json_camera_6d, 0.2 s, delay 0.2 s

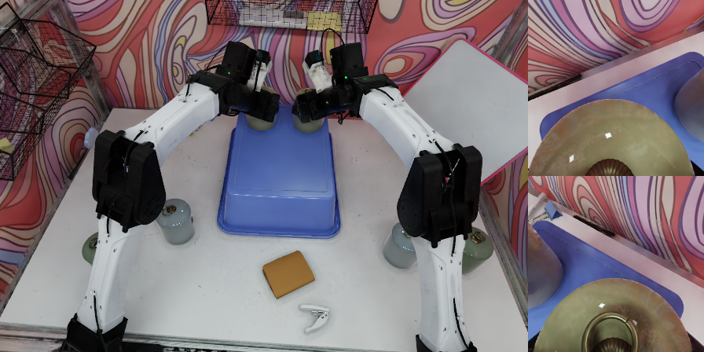R 118 -181 859, -36 -8 93, 88 -37 31, 80. L -8 -185 865, 37 -8 93, 87 37 -31, 80. Camera 736, 0 -64 -77
{"right": {"position": [0.118, -0.181, 0.859], "rotation": [-0.319, -0.925, -0.208, 0.876, -0.371, 0.308], "gripper": 0.080}, "left": {"position": [-0.008, -0.185, 0.865], "rotation": [0.319, -0.926, -0.204, 0.875, 0.370, -0.313], "gripper": 0.080}}

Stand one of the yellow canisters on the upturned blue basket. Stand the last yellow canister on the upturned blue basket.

{"right": {"position": [0.118, -0.181, 0.859], "rotation": [-0.319, -0.925, -0.208, 0.876, -0.371, 0.308], "gripper": 0.066}, "left": {"position": [-0.009, -0.184, 0.864], "rotation": [0.318, -0.927, -0.199, 0.878, 0.367, -0.307], "gripper": 0.066}}
